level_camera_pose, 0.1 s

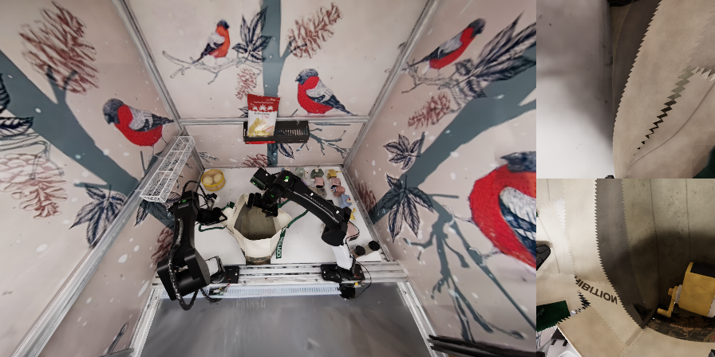R -51 613 322, -45 89 -4, 89 44 -10, 90. L -227 710 336, 53 81 26, 84 -54 -3, 10. Camera 884, 0 76 65, 100 0 0
R487653330455589496589544490090 L443677334553581526584446497010

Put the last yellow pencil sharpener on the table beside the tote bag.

R486652327454589493589545491091 L443677334553581526584446497005
